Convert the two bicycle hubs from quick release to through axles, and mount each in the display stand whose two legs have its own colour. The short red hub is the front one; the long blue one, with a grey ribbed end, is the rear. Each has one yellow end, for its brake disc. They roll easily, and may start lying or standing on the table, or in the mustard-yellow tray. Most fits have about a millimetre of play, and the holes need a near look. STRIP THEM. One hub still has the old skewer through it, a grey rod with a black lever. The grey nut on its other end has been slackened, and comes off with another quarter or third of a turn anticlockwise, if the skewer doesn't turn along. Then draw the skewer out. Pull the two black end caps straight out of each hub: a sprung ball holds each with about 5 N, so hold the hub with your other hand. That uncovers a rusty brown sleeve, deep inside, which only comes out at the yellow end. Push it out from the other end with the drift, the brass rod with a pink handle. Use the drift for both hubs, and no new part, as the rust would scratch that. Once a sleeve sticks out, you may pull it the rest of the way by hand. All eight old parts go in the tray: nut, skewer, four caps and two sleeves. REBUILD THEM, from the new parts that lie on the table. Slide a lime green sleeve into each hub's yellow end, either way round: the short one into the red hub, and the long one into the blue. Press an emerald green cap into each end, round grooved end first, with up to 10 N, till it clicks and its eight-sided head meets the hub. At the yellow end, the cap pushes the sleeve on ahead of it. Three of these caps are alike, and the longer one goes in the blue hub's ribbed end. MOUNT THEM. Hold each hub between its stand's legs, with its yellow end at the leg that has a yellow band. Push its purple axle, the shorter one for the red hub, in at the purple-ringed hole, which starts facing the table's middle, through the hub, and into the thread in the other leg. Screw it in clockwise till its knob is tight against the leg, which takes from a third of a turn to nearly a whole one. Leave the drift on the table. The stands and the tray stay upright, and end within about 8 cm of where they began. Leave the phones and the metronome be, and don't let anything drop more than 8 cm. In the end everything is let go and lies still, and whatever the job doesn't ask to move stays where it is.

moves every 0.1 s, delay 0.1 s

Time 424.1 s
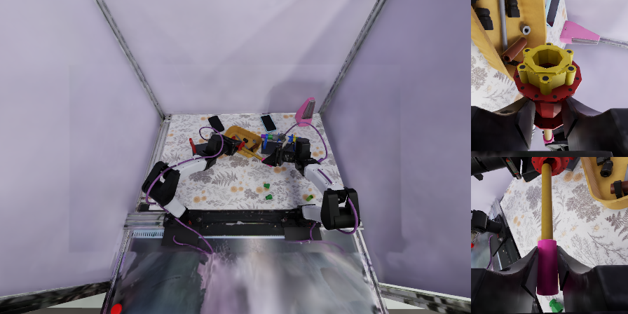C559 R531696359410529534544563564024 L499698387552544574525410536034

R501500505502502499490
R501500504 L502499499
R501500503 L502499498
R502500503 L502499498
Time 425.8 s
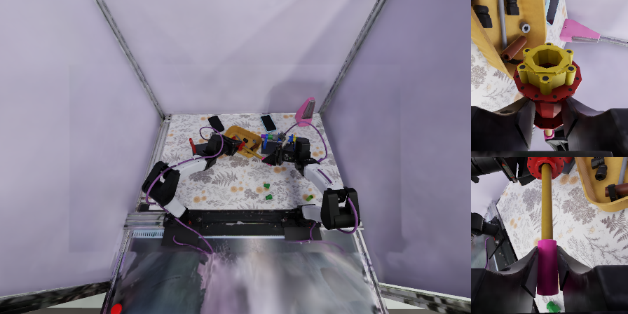C559 R531696361412529536546562564024 L500698386553544573525410536034

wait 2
R497499500
R496499501
R494499503
R493499505
R492499508
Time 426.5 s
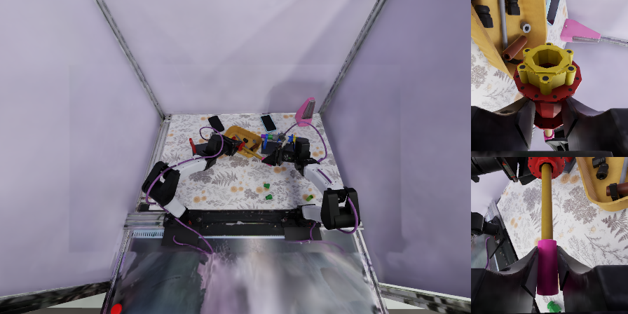C559 R531696361411529536546562564024 L500698386553544573526410536034

R492499510
R492497510 L500498501
R491496511502502500490 L501497501
R491495512 L501496502
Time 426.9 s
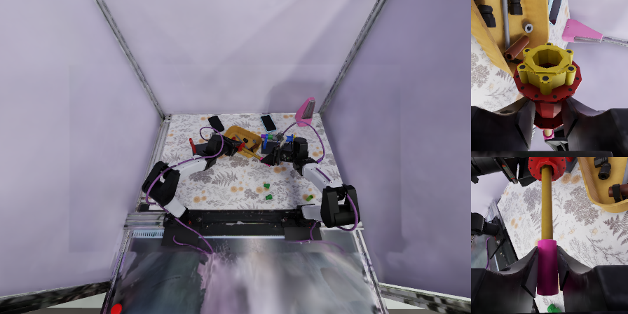C559 R529697361411529535546562563024 L500698386552545572526411537034

R491495512 L501496501
R491495512 L501496501
R490494513 L501496501
R490494513 L502496500
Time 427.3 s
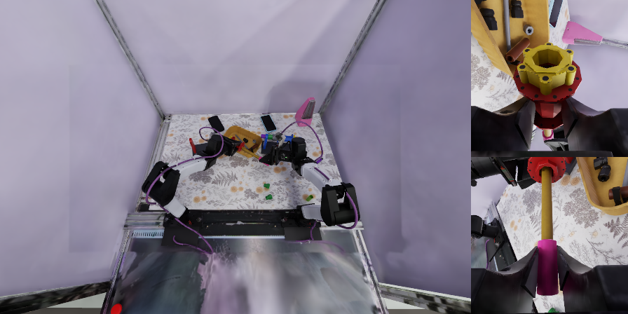C559 R528697362411529536546562563024 L499699387551545573526411537034

R489494513 L504496499
R489493514 L506496497500502498490
R489493513 L506496497500503498490
R489493514 L506496497500503498490
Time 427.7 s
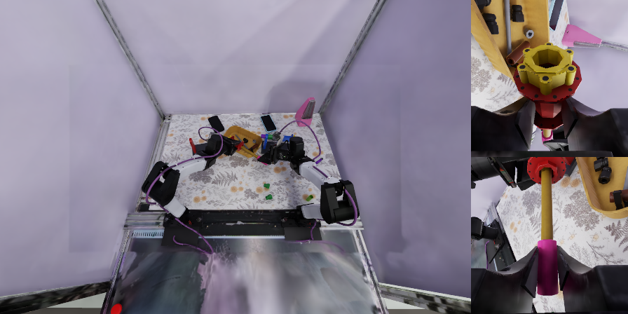C559 R525698364411530536546563563024 L498699387550545574526411537034

R490493514 L503497499
R490492514 L501497501
R489492515503501500490 L501497501
R489492515503502500490 L501497501
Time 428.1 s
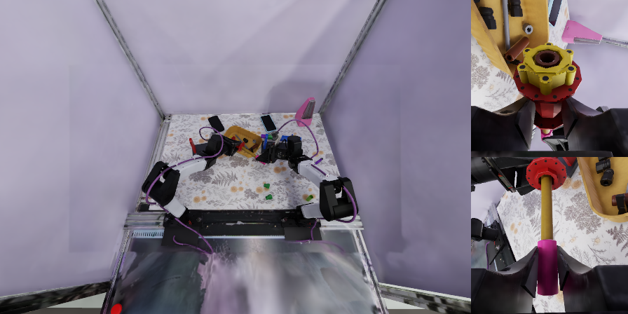C559 R523698365411530535546563562024 L499698387552545573526411537034

R490492515503502501490 L501497501
R490492516503502501490 L501497501
R489492516503502501490 L501498501
R490492516504502500490 L501498501
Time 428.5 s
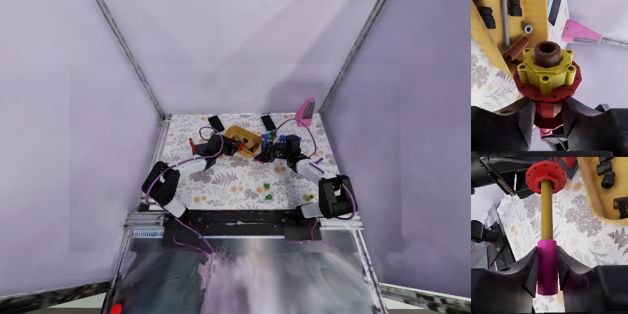C559 R522698366411530535546564562024 L499698386552545573526411536034

R490492516504502500490 L500498501
R490492516504502500490 L500498501
R491492515503502500490
R493492513503502500490
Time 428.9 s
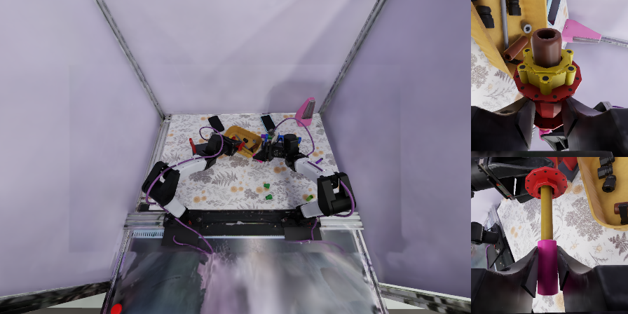C559 R520698368411530535545564562024 L499698387553544573526410536034

R495492511503502500490
R496493511503502500490
R496493510503502500490
R496493510503502500490
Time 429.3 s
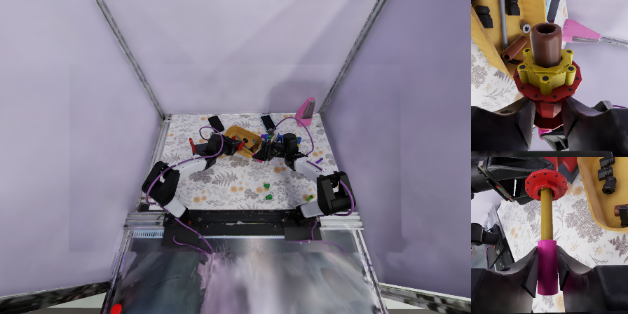C559 R519697368411530535545563563024 L500698387553544573525410536034

R496494510503502500490
R498495508503502500490 L499502500
R500496506 L499503499
R501497504 L499504499
